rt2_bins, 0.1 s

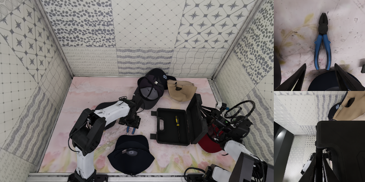R 307 -282 221, 74 68 1, 0 1 -100, 18. L 299 97 43, 8 -2 -100, -26 -97 0, 73. Camera -109 69 884, 63 -1 -78, 0 -100 1

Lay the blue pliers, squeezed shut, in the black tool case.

0 128 128 128 128 128 128 248 128 128 127 128 128 128 51
